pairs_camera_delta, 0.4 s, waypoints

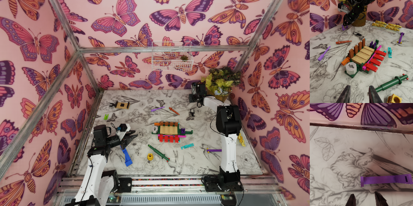R 302 -46 1095, -9 -8 99, 99 -12 8, 24. L -117 176 762, 84 -21 51, 50 66 -55, 28. Camera 885, -2 -63 -78

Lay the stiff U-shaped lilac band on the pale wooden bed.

R: position x=-5 y=-5 z=+30 rotation rx=+0.9 ry=-0.9 rz=-0.1 grip=-1 | L: grip=-1
